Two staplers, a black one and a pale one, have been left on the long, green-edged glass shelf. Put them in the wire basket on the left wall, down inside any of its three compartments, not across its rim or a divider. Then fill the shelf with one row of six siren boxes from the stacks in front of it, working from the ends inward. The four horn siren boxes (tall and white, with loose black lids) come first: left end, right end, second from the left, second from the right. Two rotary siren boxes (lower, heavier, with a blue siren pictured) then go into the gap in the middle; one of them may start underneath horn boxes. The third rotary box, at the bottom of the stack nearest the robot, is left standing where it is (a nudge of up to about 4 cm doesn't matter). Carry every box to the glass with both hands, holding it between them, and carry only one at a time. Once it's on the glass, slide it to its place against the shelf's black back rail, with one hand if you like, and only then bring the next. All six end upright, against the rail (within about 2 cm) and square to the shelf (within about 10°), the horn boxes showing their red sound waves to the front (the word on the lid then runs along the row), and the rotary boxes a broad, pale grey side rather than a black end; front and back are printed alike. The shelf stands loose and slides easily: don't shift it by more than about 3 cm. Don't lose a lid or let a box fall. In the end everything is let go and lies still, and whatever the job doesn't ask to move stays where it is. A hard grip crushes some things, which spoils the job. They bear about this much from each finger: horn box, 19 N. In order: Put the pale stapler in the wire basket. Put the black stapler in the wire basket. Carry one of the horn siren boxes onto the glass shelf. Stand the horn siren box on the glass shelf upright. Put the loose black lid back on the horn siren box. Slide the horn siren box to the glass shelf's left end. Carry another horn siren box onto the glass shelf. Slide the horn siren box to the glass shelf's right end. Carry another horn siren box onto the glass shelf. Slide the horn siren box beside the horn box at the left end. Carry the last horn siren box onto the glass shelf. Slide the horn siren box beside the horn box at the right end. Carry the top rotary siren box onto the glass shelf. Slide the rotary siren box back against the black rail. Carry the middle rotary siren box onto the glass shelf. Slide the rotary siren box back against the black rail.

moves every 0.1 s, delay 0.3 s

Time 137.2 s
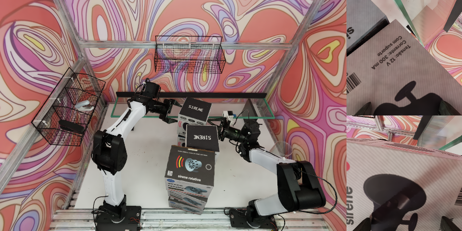C549 R545657373410500543506599513072 L513656388585550512528435570069

R482488500503495500500 L543471450498521486500
R483479500506496501500 L543461450500522485500
R484481499505496501500 L542461449500522485500
R484482499505496501500 L542462449500522485500
R484485498504496501500 L542464448499522486500
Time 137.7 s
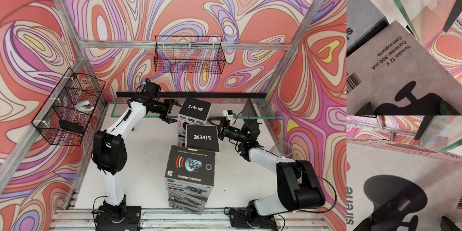C549 R544656374410499543506599514072 L514656388585550513528435571069

R484485498504496501500 L542465448499522486500
R484485498504496501500 L542465448499522486500
R484485498504496501500 L542465448499523485500
R484485498504496501500 L542465448499523485500
R484485498504496501500 L542465448499523485500
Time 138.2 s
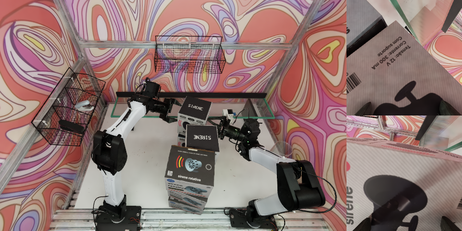C549 R544655374410499543506599515072 L514655389585550514528434570069

R484477500505496501500 L543460449498523485500
R484469501506497501500 L543454449497524484500
R483464505505499502500 L541450450495525483500
R482465508503501502500 L540453449492526482500
R477469514500502502500 L536455455490524483500
R472471518499502503500 L532455459489521483500
R461468525499501504500 L524455473492513486500
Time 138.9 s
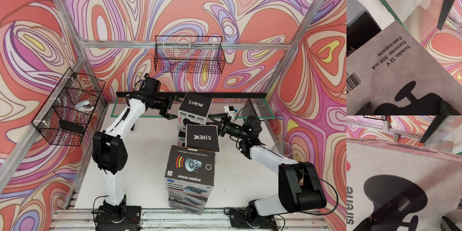C549 R544649375410497544506598519072 L514648390585549516527432568069

R452466529499498505500 L517457485494505489500
R438470530499493505500 L510457489498501489500
R428476525499488505500 L506457489501498488500
R417489513500480504500 L501469486502499489500
R408494501501474503500 L499473482505501490500
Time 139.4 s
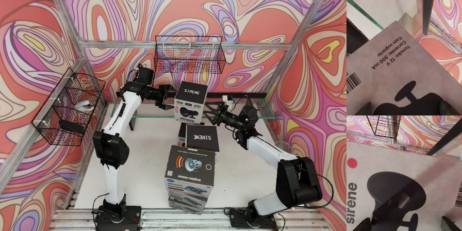C549 R539639387414494551505598520072 L507638398584548526519431569069

R404502489503470502500 L500480480507506492500
R403509481504468501500 L502487481508511493500
R407519480503467499500 L509500487505516494500
R409525480502467498500 L515510493503518494500
R418523481501469498500 L526505495503520492500
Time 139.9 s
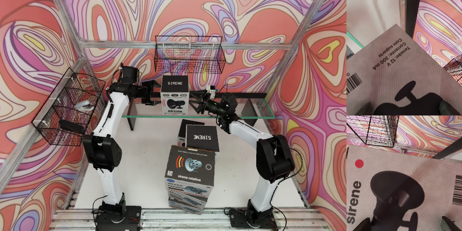C549 R521639403412493546501598518072 L487639407571552547501432574069

R426522483500472497500 L536501497502521491500
R435513482501476498500 L546493495502523490500
R440505480502478499500 L552485492502524489500
R445501477502480499500 L557481488502524488500
R447501476501481499500 L561481485501524487500
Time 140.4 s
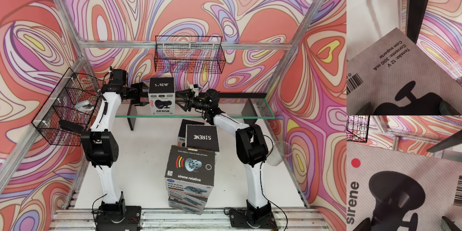C549 R505649414405495532500599517072 L471649416563557552499434575069

R450502473501481499500 L564483482501525487500
R451503472501482499500 L566484481500525487500
R452503470501483499500 L566483479501525486500
R452502468501483500500 L567482477501525486500
R452502465501483500500 L567482474501525486500
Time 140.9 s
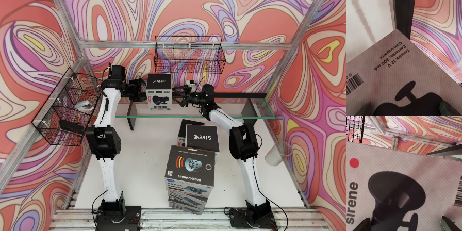C549 R502649421404494528500598519072 L468649424562558554499432574069

R452501463501484500500 L567481472501525486500
R453501462501484500500 L567482470500525486500
R453501461501484500500 L567481470501525486500
R453501462501484500500 L567481470501525486500
R453501462501484500500 L567481470501525486500
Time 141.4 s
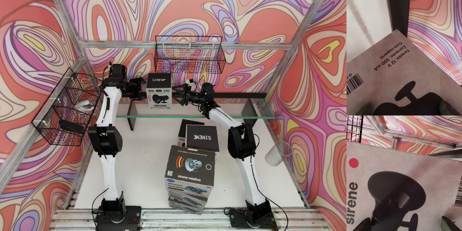C549 R502650424404495528500598519072 L468649426562558554500432573069

R453501462501484500500 L567481470501525486500
R453501462501484500500 L567481470501525486500
R455515462501484500500 L569487468502525486500
R458529461500484500500 L571494467503525486500
R457536461500484500500 L571501468503525486500
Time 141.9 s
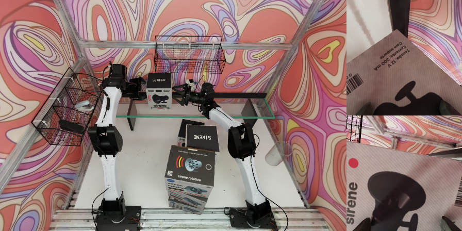C549 R502650423404495527500598519072 L468649426562558553500432574069

R457533462502485501500 L571496470506524486500
R457526464503485501500 L570488471506524486500
R456530465499486500500 L569492469503523487500
R467527477498490499500 L555499477500518490500
R477522488497495499500 L540504483498514492500
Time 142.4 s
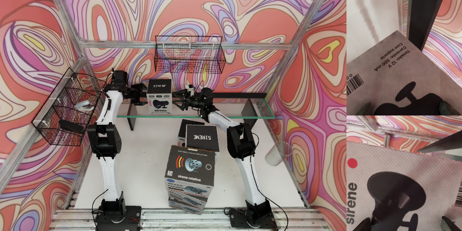C549 R502659422403496526501599516072 L468658425562559552500434575069

R486517496498498499500 L526509488496510495500
R495514504498501499500 L513514493495505497500
R504513506497503499500 L503515495494504498500
R512511508497503499500 L493516497494502498500
R525513492486504494500 L484499500507503512500
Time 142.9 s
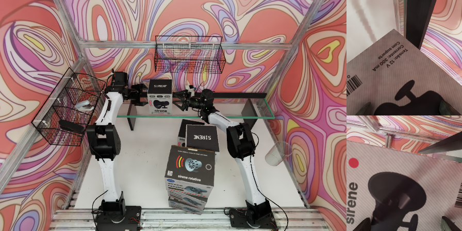C549 R503659423404495526499598517072 L468658425562557553501432573069

R536511475476504490500 L476481503519503525500
R549499456471506488500 L476464504530505537500
R557488448472507489500 L478449503536506544500
R560486444476509490500 L486443500538508549500
R559490443478511490500 L496444499537511552500
